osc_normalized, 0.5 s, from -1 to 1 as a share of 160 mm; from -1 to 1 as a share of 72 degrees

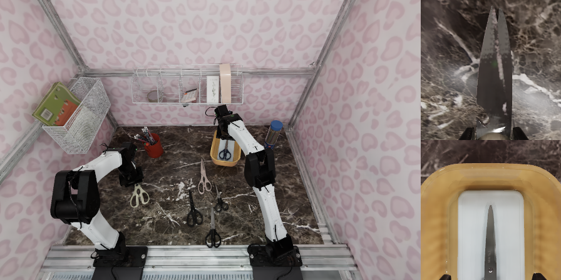R 552 -145 117, 45 -9 -89, -18 -98 0, 56. L 297 308 54, -2 0 -100, 39 -92 -1, 27. Camera -113 -59 885, 64 1 -77, 0 -100 -1

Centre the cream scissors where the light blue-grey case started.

[0.000, 0.000, 0.000, 0.000, 0.000, 0.000, -0.27, -0.304, 0.270, 0.035, 0.000, -0.002, 0.179, 1.00]
